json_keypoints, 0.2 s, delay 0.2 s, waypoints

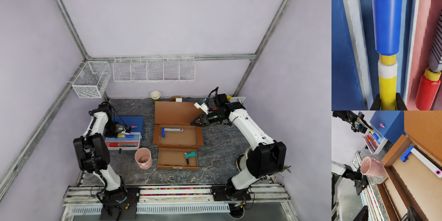R 309 -106 250, 3 86 -52, 58 -44 -69, 46. L 320 377 106, 3 -1 -100, -100 3 -3, 15. Camera -115 52 888, 63 0 -77, -1 -100 -1
{"right": {"points": [305.6, -208.3, 311.6, 289.8, -91.2, 272.3, 328.5, -120.0, 226.9]}, "left": {"points": [316.5, 378.7, 225.7, 302.1, 377.4, 105.3, 337.5, 376.4, 106.3]}}

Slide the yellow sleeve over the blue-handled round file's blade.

{"right": {"points": [307.2, -207.9, 312.3, 289.6, -91.3, 272.4, 328.4, -120.0, 226.7]}, "left": {"points": [315.1, 377.5, 208.4, 306.9, 375.6, 88.3, 326.8, 375.2, 88.6]}}
